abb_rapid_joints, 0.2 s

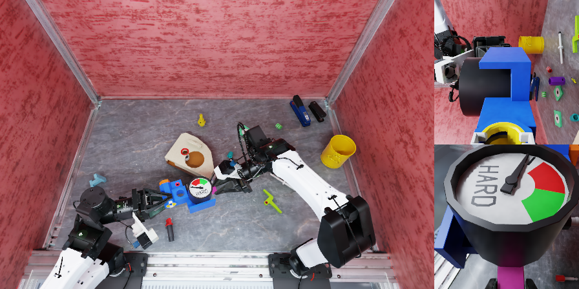R joints 28 88 69 -58 -66 -76, 189 -33 226, -34 85 -41, 93 37 -1, 17. L joints -18 27 18 1 57 95, 147 107 247, 26 -96 -8, -4 8 -100, 36. Camera -83 -38 924, 52 1 -85, 1 -100 -1
T_ROB_R: MoveAbsJ [27.7,88.0,69.1,-58.4,-66.2,-76.0], vmax, fine, tool0;
T_ROB_R: g_MoveTo 17.1;
T_ROB_L: MoveAbsJ [-17.8,27.1,18.4,1.5,56.9,95.0], vmax, fine, tool0;
T_ROB_L: g_MoveTo 35.9;

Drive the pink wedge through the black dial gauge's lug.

T_ROB_R: MoveAbsJ [30.4,88.1,69.7,-56.9,-72.4,-75.7], vmax, fine, tool0;
T_ROB_R: g_MoveTo 0.0;
T_ROB_L: MoveAbsJ [-18.1,28.1,18.4,2.2,54.9,95.4], vmax, fine, tool0;
T_ROB_L: g_MoveTo 0.0;
